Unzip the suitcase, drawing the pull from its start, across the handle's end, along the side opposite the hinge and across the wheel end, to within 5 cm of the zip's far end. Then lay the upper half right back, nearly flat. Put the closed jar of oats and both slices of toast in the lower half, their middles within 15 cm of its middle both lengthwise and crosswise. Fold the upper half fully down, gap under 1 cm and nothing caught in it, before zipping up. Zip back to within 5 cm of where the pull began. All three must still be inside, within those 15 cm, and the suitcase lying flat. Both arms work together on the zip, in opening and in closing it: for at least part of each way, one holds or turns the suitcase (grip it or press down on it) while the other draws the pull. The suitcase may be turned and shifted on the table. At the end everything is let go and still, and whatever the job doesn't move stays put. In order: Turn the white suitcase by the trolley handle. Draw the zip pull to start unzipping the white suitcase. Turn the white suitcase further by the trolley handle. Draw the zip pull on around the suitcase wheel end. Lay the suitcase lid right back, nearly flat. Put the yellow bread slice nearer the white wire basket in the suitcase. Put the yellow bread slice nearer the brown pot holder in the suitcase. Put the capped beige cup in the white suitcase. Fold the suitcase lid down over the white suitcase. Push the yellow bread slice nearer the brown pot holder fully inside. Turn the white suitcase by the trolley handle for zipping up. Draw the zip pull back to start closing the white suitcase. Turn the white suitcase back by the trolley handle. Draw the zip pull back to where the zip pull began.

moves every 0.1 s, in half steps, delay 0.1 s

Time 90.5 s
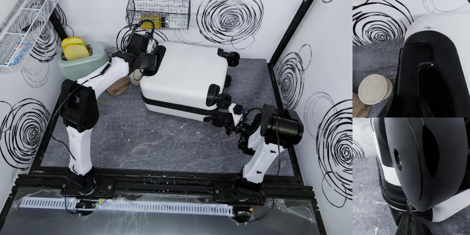C559 R555697371422508563563501578006 L479676431520566572596501473029

R512512545490486504500 L504502508
R510516552486492505500 L504502506
R511518556482494507500 L504500506
R513522561480496507500 L506500506
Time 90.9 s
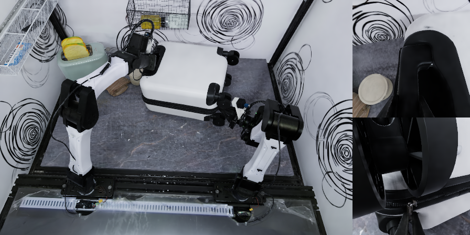C559 R558696379419506558558497581006 L478676431520566572596500473029

R513522565480498507500 L504500506
R513522565478500507500 L504500506
R513522565478500507500 L504502506
R515522567478500505500 L502502504
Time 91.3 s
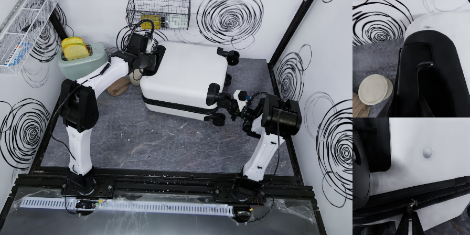C559 R561696389418505557557496582006 L479676431520566572596501472029

R515522571478500505500 L502502504
R515522571478502505500
R513522567478502505500
R513522559478502505500
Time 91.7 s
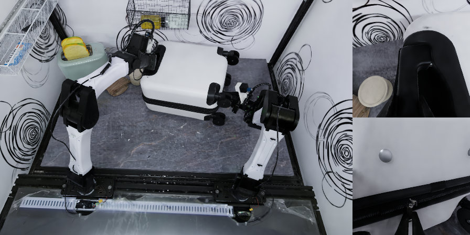C559 R563697399417505556556497583006 L479676432521565573596501472030

R510520552480502505500
R508518544482504505500
R506516538482504503500
R506514534482504503500
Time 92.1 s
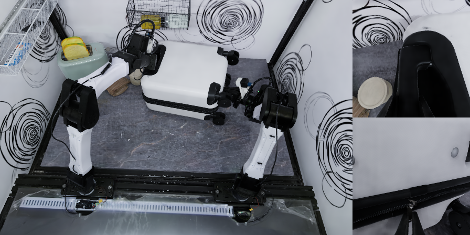C559 R565697406417505555555497583006 L479676432521565573596501472030

R506512534484504503500 L498502496
R506512532486504503500 L498502498
R506510532486504503500 L498502498
R506510532486504503500 L498502498
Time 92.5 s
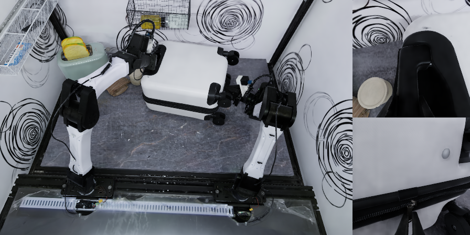C559 R566697409417505555555497583006 L479676432521565573596501471030

R503510526484504503500
R503510522484504503500 L498502498
R501510516484504503500
R501510516484504503500
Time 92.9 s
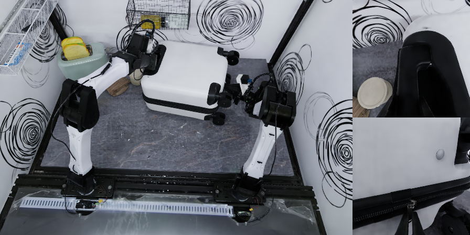C559 R567697410417505555555497583006 L479676432521565573596501471030

R501510516484504503500
R501510516484504503500
R501512512486504503500
R500512508486502503500
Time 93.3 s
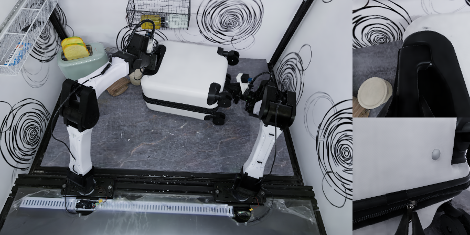C559 R567697412417506556556498583006 L479676432521565573596501471030

R498512502488502503500
R498512498488500505500
R498512496490500504500
R498512494490500504500
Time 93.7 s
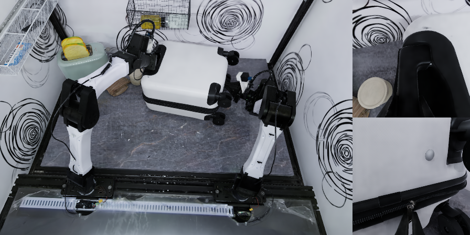C559 R567697413418507557557498582006 L479676432521565573596501471030

R498510494490500504500
R498510494492500502500
R498510494492500502500
R498510494492500502500
R498510496492500502500
R500510496492500502500
R500512504490500502500
R503512514490498504500
R503514522490498504500 L498502498498498500500
R503514524492496502500
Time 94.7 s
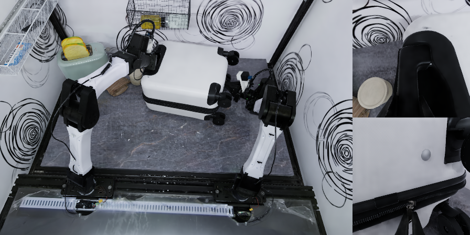C559 R568697414418508557557501582006 L479676432521565573596501471030

R503516526494494502500 L498502500498496500500
R503518524494492502500
R505516528496492502500 L498502500500494500500
R505516530496492502500
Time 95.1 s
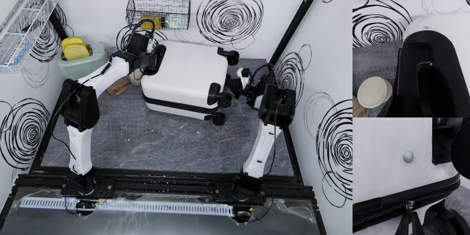C559 R569697418417508555555503583006 L479676432521565573596501472030

R508516534498494502500
R508516538
R510516540
R510518542 L502502500
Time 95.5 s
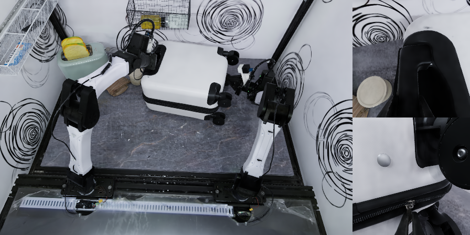C559 R570697424415508553553503585006 L479676432521565573596500473029

R510518540
R510518538
R512520537
R512520537
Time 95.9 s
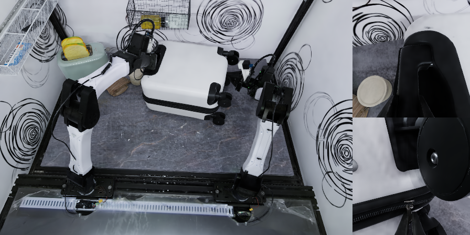C559 R571697430415508552553503585006 L479676432520565573597500474029

R509520526
R507520524
R507520522
R509520526
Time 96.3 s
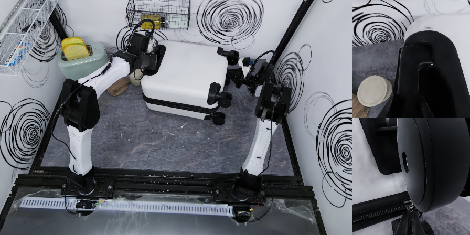C559 R572697434415508552552503585006 L479676432519565573597500474029

R509520520
R507520518
R507518518500502500500
R505516520
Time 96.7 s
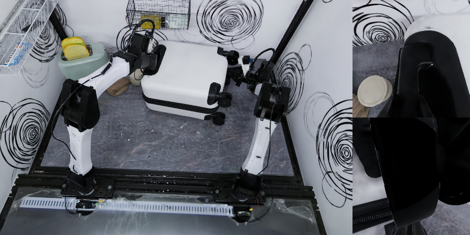C559 R572697437415508551552503586006 L479676432519565573597500475029

R505516522502502500500
R505516518
R507516514
R507516512
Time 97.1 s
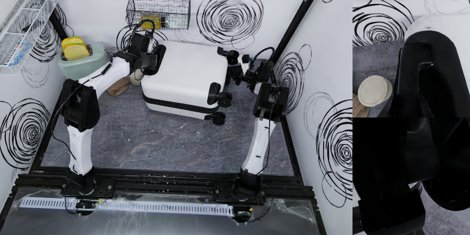C559 R572697438414508551551502586006 L479676432519565574597501475029

R506516510
R506516510
R506516510
R506516510
R508516506
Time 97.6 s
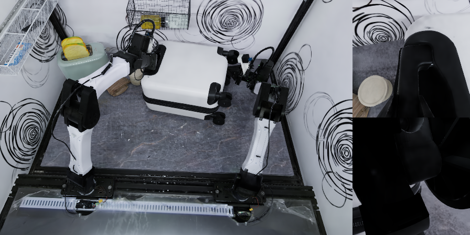C559 R572697439414507551551502586006 L479676432519565574597501475029

R508516504
R508516502
R508516502
R508514502
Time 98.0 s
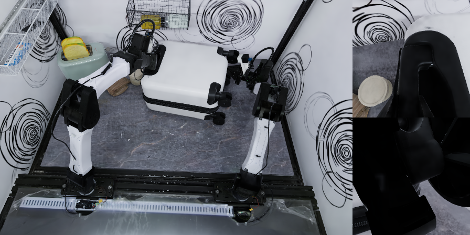C559 R571697439414507551551501586006 L479676432518565574597501475029

R506514502
R506514502
R506514502
R506514500
R506514500
R506514500
R506512500
R506512500
R506512500
R504512500
R504512500
R504512500
R504512500
R504510500
R504510500
R504510500
R504508500
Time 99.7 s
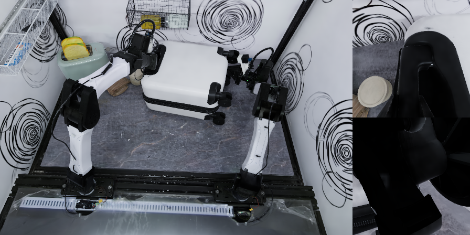C559 R572698440414507551551500586006 L479676432519565574597501475029

R502508500
R502508500
R502508500
R502508500
R502508500
R502508500
R502508500
R502508500
R502504500498500500517
R500500500500500500517
R507494486502496500510
R488468465510480502500
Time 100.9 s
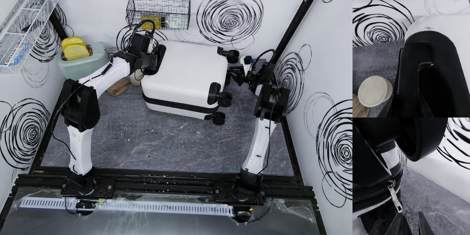C559 R579704442421511561562505579022 L479676432518565574597501475029

R482446453516472499500
R480432449520468497500
R466420450520468491500
R460402454521468485500
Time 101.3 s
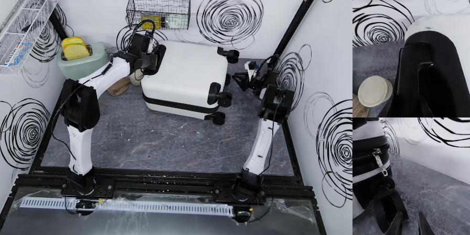C559 R587711439425517564566510574022 L479676432518565574597501475029

R450384456521470477540
R446372463523474471540
R443364449518476467540
R442376457521474479524
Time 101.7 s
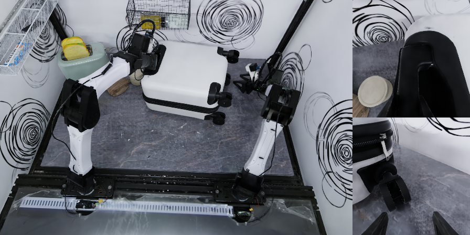C559 R590710433429531563568504574066 L479676432518565574597501475029

R439378445515474479515
R439380435515472485500
R434374417513470487500
R435372441520470495500
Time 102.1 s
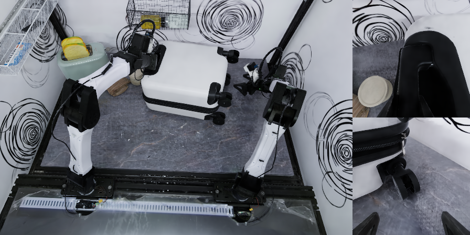C559 R589706425434546559567499575085 L479676432518565574597501475029

R439366445522470499500
R439368441522470501500
R440380451522472507500
R437372443522470507500
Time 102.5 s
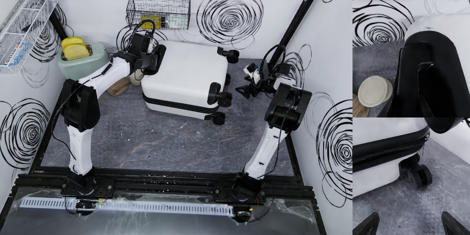C559 R589701416436555554563496578085 L479676432518565574597501475029

R435366439524470507500
R436376451525472511500
R436382467527476513500
R438382461525476513500
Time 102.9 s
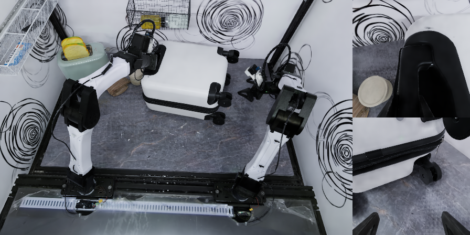C559 R589695407436559550559496581085 L479676432518565574597501475029

R435378443521474511500
R438378453523476513500
R437370447525474513500
R436386465527476515500
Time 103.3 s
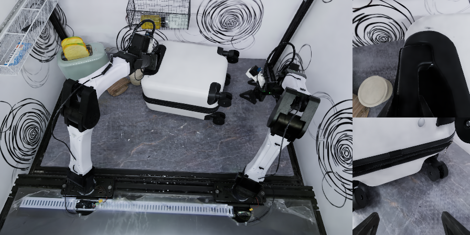C559 R588691400436562545556497583085 L479676432518565574597501475029

R434384451523476515500
R433378441521476513500
R434382453523478513500
R433380445521478513500
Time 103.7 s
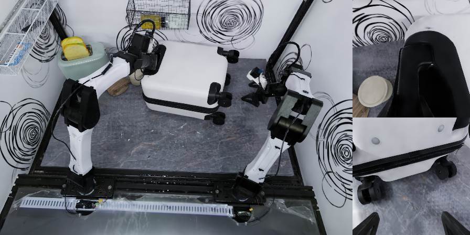C559 R587686392435565540551498586085 L479676432518565574597501475029

R427384439517476513500
R425386432513476513500
R425386434513476513500
R427388443515478513500
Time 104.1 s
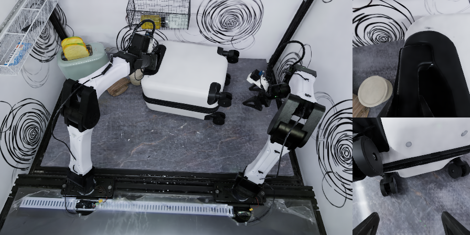C559 R584681382434569531545502589085 L479676432518565574597501475029

R424402462517478515500
R423414476519478515500
R421424488521478517500
R422426496523480517500
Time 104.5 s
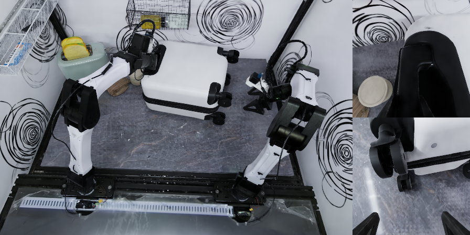C559 R582678374433571522538507592085 L479676432518565574597501475029

R424426500525482519500
R426426502525484519500
R428428501525486519500
R428428501525486519500
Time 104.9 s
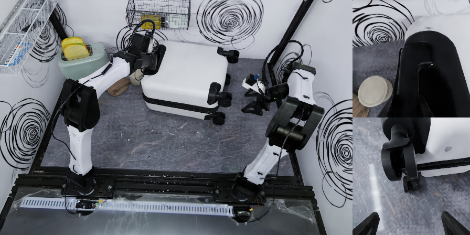C559 R579679372433572516532509594085 L479676432518565574597501475029

R430428503525486521500
R434428503525490521500
R438428507525492521500
R440428509525494521500
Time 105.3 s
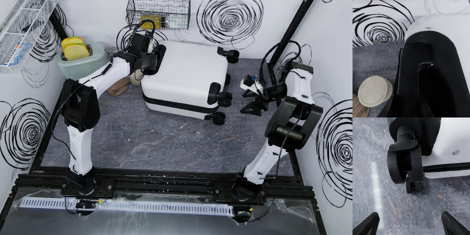C559 R577679371433573513529509595085 L479676432518565574597501475029

R440428509525494523500
R440428509525494523500
R444430509523496523500
R457440512519500523500
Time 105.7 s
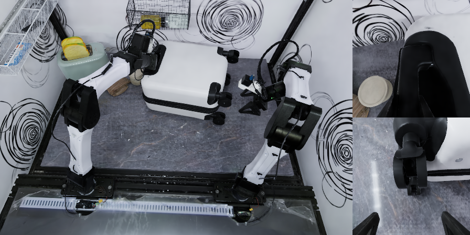C559 R574677371433573513525506597085 L479676432518565574597501475029

R469454514515504523500
R479468517511504521500
R483476515509504518500
R487482513507504514500
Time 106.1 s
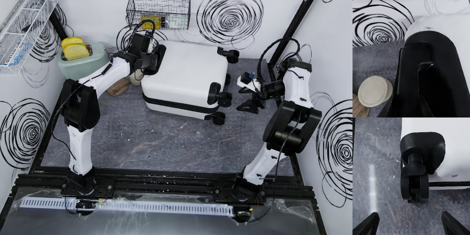C559 R571672371429569516525502597085 L479676432518565574597501475029

R490486510504502510500
R494492508502502506500
R498496506
hold
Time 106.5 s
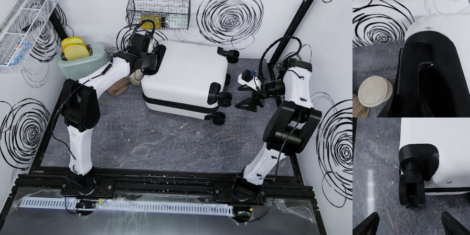C559 R570670372426565519525501597085 L479676432518565574597501475029

R502504500
R502504500
R502504500
R502504500
R502504500
R502504500
R502504500
R502504500
R486516503
R470530507
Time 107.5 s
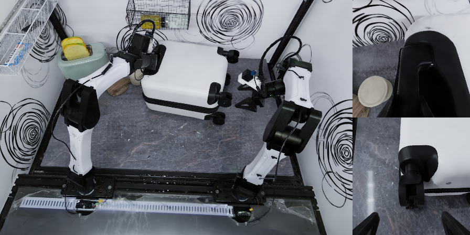C559 R569669372426564519526501597085 L479676432518565574597501475029

R458538508
R460534510
R479518511508502498500
R485510513510502498500
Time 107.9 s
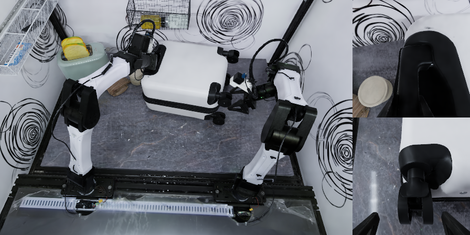C559 R563676373425565515524505597085 L479676432518565574597501475029

R486510511508502498500
R482512507506502500500
R486508503
R490504502506502500500
